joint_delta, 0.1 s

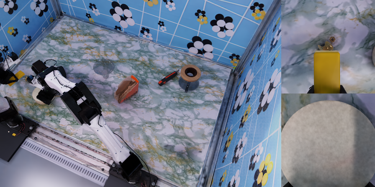R joints 69 142 122 -49 -9 -20, 178 232 32, -2 38 -92, 100 1 -2, 76. L joints 53 66 39 -52 23 63, 172 425 83, 41 -10 -91, -21 -98 1, 29. Camera -190 -422 1011, 49 21 -85, 40 -92 0

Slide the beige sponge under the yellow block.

R507516515517508515501 L500500500500500500494
